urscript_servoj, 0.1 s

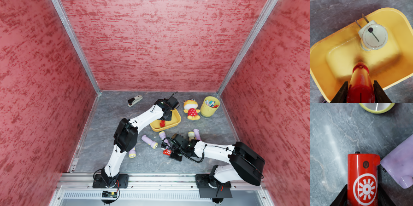R joints 52 83 34 -20 -8 -19, 158 -70 15, 12 35 -93, 95 -31 1, 37. L joints -44 124 113 -59 -14 -34, 382 -18 123, 39 -5 -92, -14 -99 -1, 35. Camera -114 61 901, 63 -2 -78, 0 -100 2
servoj([0.9054, 1.4515, 0.6009, -0.3480, -0.1360, -0.3242]) # right
rq_move(149) # right
servoj([-0.7678, 2.1714, 1.9645, -1.0274, -0.2392, -0.5971]) # left
rq_move(155) # left

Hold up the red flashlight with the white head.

servoj([0.8958, 1.4631, 0.6004, -0.3290, -0.1569, -0.3284]) # right
rq_move(255) # right
servoj([-0.7655, 2.1778, 1.9498, -1.0125, -0.2326, -0.5970]) # left
rq_move(121) # left
